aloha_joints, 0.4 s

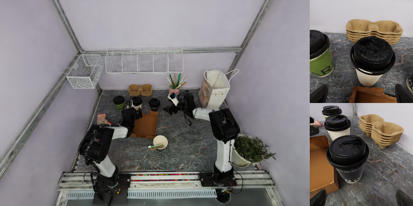R joints 18 118 71 20 -40 -19, 478 -38 114, 46 81 -36, 87 -49 0, 93. L joints -18 97 38 38 -19 -8, 442 218 113, 94 4 -35, 5 -100 3, 93. Camera -117 50 866, 63 1 -77, -1 -100 -2
[-0.314, 1.686, 0.659, 0.670, -0.339, -0.135, 1.00, 0.311, 2.063, 1.239, 0.345, -0.695, -0.323, 1.00]

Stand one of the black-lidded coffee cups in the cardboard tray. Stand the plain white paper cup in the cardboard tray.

[-0.333, 1.742, 0.721, 0.669, -0.326, -0.094, 1.00, 0.340, 2.150, 1.397, 0.239, -0.811, -0.390, 1.00]
